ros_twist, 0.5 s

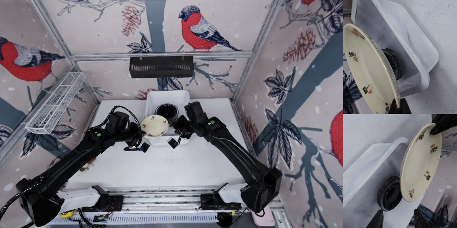R 288 -71 269, 40 61 -69, 36 59 73, 37. L 279 88 240, 48 -53 -70, -48 50 -72, 5. Camera -121 -63 877, 64 1 -77, -1 -100 -2

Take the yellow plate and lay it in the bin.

right_twist: {linear: {x: -0.012, y: -0.003, z: 0.007}, angular: {x: 0.02, y: -0.01, z: 0.04}}
right_gripper: {position: 0.038}
left_twist: {linear: {x: -0.009, y: -0.015, z: 0.002}, angular: {x: 0.00, y: 0.00, z: -0.05}}
left_gripper: {position: 0.000}
